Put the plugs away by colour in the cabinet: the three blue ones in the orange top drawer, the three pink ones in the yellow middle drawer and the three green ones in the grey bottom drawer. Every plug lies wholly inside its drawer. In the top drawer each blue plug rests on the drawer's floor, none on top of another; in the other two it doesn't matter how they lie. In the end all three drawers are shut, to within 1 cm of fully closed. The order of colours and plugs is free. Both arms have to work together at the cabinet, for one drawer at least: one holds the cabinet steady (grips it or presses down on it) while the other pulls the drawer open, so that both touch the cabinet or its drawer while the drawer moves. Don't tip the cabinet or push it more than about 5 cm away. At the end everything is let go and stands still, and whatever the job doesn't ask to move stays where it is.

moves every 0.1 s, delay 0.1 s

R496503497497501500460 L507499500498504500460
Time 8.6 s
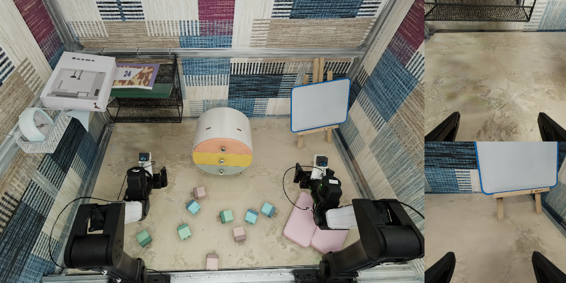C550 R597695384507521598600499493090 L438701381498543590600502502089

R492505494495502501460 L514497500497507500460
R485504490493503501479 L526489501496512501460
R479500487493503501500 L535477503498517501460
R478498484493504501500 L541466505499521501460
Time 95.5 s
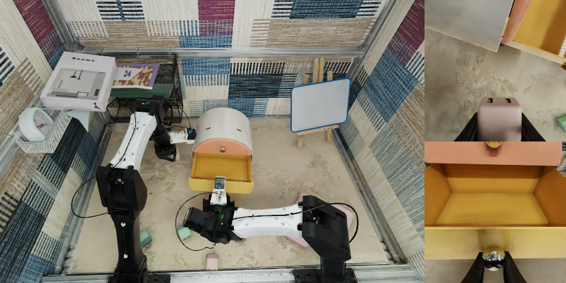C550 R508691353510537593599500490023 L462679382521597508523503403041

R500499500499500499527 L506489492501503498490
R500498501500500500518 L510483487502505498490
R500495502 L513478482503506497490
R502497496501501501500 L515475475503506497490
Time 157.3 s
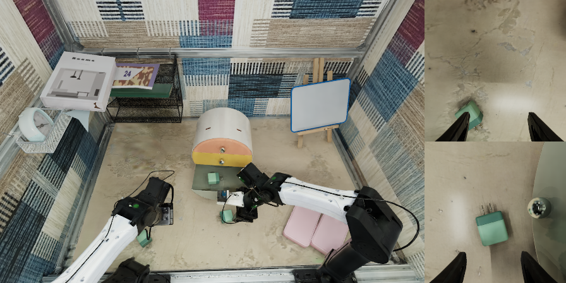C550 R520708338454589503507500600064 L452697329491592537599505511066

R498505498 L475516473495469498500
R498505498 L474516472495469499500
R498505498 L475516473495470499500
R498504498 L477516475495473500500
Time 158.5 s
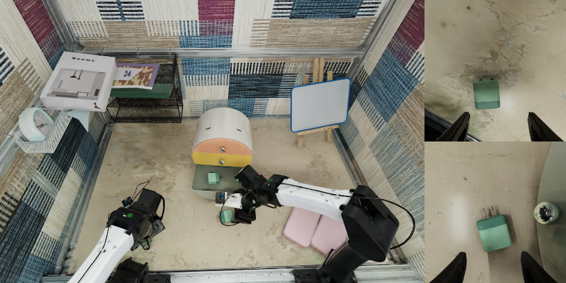C550 R519710337454589503507501600064 L442705317482596522581502559066

L491514492498495502500
L493511494499496502500
L494507496500497502500
L495505497501497502500
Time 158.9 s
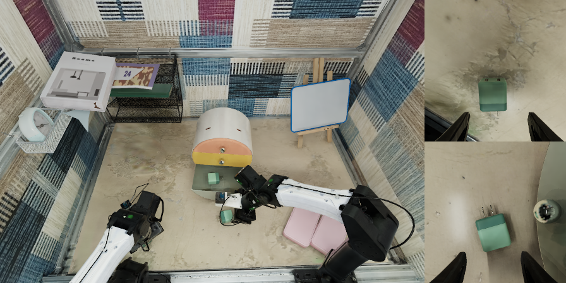C550 R519711338455589503508500600064 L441707315481596519579503561066

L495505496500497502500
L495505496500498502500
L494505495
L495504496
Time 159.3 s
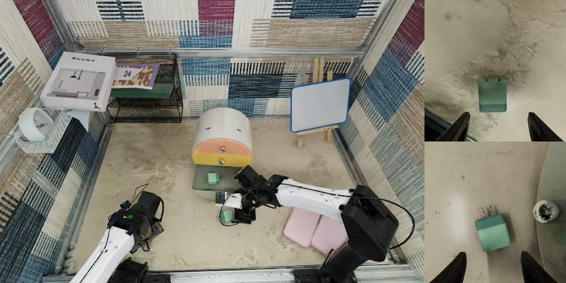C550 R519711338455589503508500600064 L441708315481596519578503562066

L496501498
L497500500
L498500500
hold
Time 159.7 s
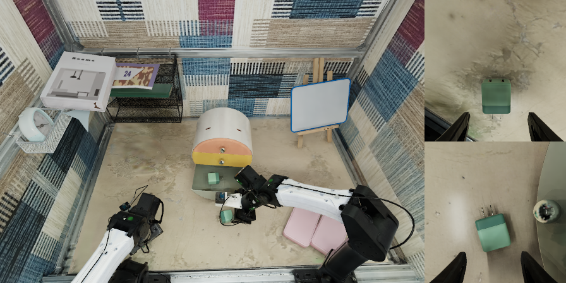C550 R519711338455589503508500600064 L440708314479596519578504563066

hold
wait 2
R495505502 L500505505501500499500
R490509504501500502500 L500511511503500499500
R487514504 L499516512
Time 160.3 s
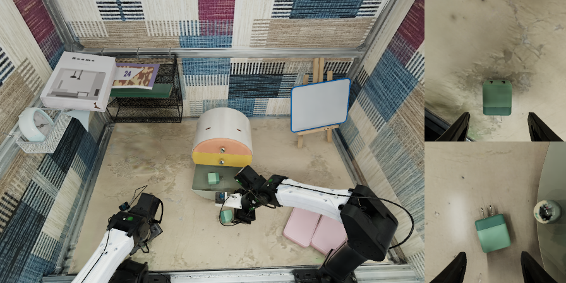C550 R518712338455589503508501600064 L439710315479596520576504565066

R487514503 L501516512503501499500
R489512503 L501514510
R491508503 L502510509502502499500
R493506503501501501500 L501508507
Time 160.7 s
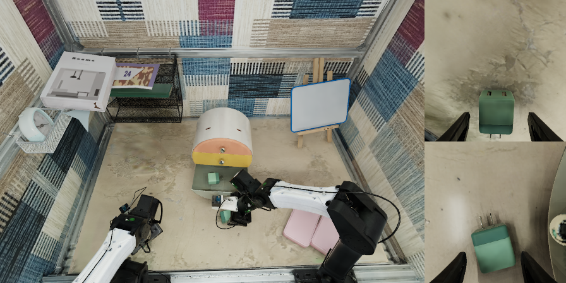C550 R516717338454589503507501600064 L439714316478595520575503566066

R494505503 L501507505500503499500
R495506502500501500500 L501508503
R496507502 L501509502498503499500
R496507501500501499500 L501509501498503499500
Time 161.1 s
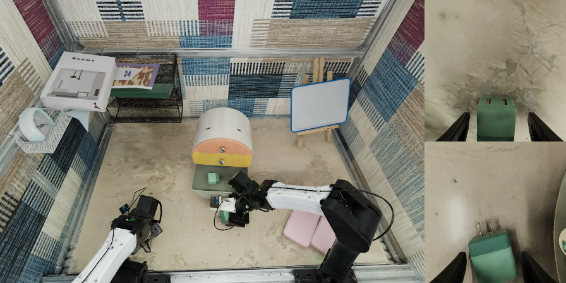C550 R514720338454589503507501600064 L438717317478595520575503566066

R497504501 L502507502
R498502501 L503504502500503499500
R498499502 L504502502500503498500
R499499503 L504500502500503498500
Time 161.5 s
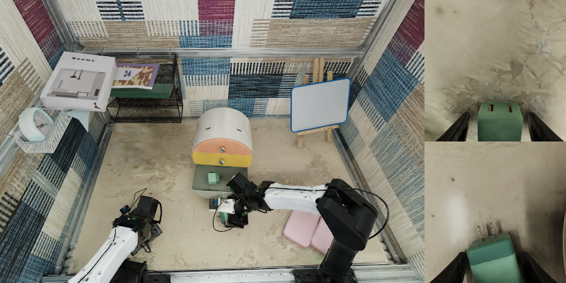C550 R514721337455589502506501600064 L437719317477596518575506566066

R499499502 L504500502500503498500
R499499502 L504500502500503498500
R499499502 L504500501
R499499501 L503500501
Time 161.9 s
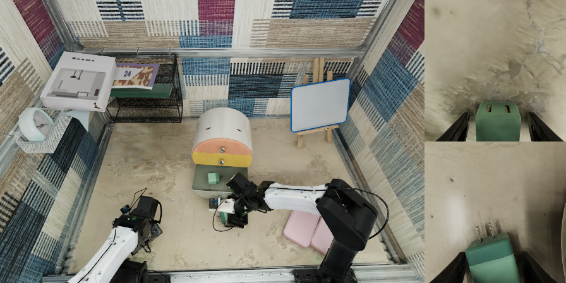C550 R514721338455589503507501600064 L438719317478596518576505565066

hold
hold
R499499501
hold
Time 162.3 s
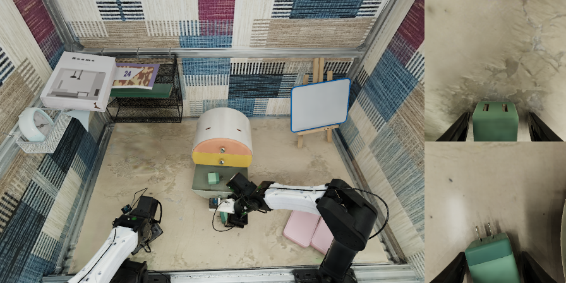C550 R514721338455589503508501600064 L438719317479596519577504564066

hold
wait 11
R499499501500500500467 L500499500500499500464
R500499500500500500467 L500499500500499500464
R500500500500500500483 L500499500500500501481
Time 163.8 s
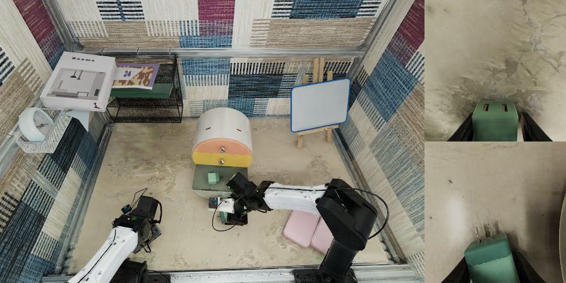C550 R513721338455589503508500600046 L438720317479596518577504564046

R501501499499500500491 L500499500500500500491
R501501499499500500491 L500499500500499500491
R501501499499500500491 L499499501500499500491
hold
hold
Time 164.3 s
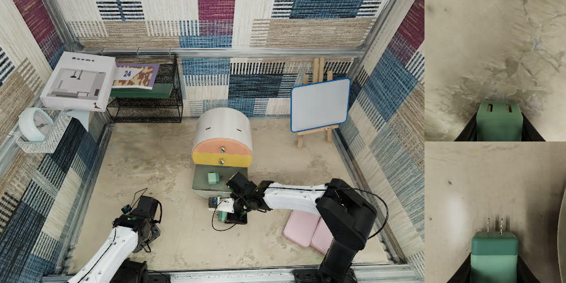C550 R513721338455589503508500600042 L438720317479596518577505564041

hold
hold
R503495498 L500493499
R505489496498500499490 L501487498499501501490
R506478495499501499490 L504480504500505501490
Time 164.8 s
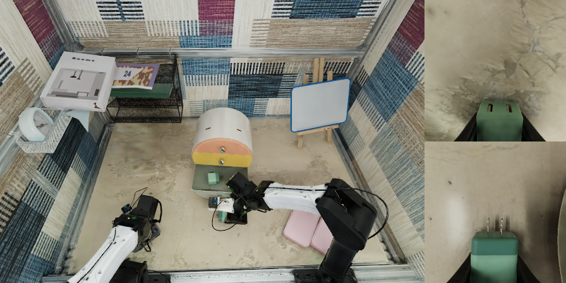C550 R514721338455589503508501600042 L438718318479596519577504564041

R504466495501502499490 L506477508501509501490
R504457493503503499490 L509481514501516501490
R503454491505505499490 L510486518500521502490
R504458486506505497490 L512493522499527503490
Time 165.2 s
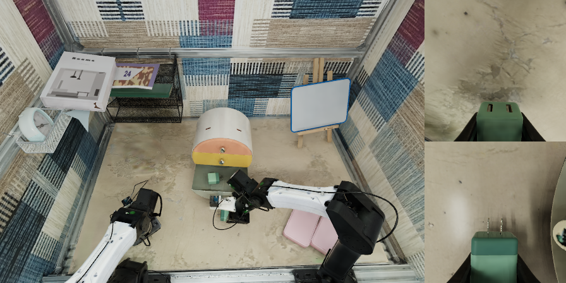C550 R515714336457590503509501600042 L440711322480595523580502560041

R507463484506506495490 L514497527499530503490
R507466492506506495490 L516500526499533502490
R506466501507506496490 L516501524499534502490
R507467515508507496490 L517499519500534501490
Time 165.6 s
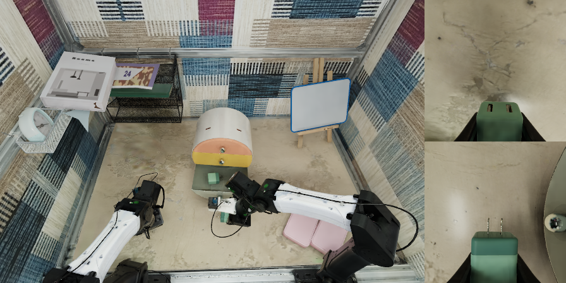C550 R515704332460591509512496599042 L442711329483596523594508534041

R508468524509507496490 L518497515500533501490
R508470530509506496490 L518495511500533501490
R508473534509506495490 L519494509500534501490
R507477539509505495490 L518495509500533501490
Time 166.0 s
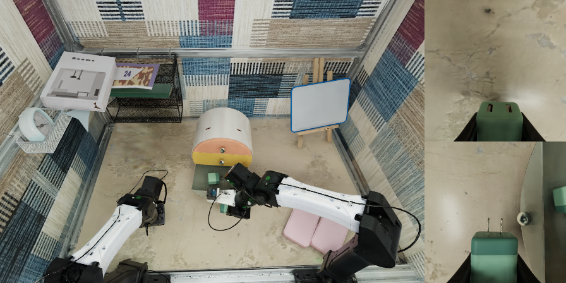C550 R515695338462591516516489598042 L445710332488596525599510510041

R505480541510504495490 L518497508500532501490
R505487531508503495490 L515498507500525500490
R506488533509503496490 L515498507500526500490
R507489538509503496490 L516497509500527500490
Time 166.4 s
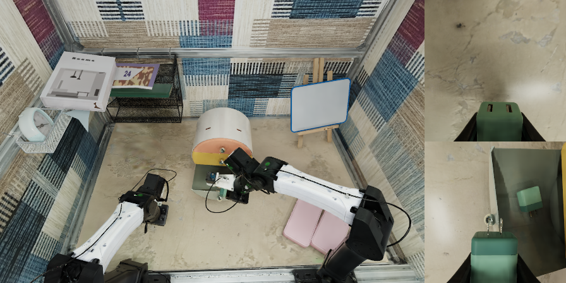C550 R515690350465590525521482596042 L448709334492596526598512485041

R506491531508502497490 L515497508501523499490
R505493534509503498490 L516497507500524499490
R503495533509503499490 L516497506500527499490
R501499536510503500490 L518496507499530500490
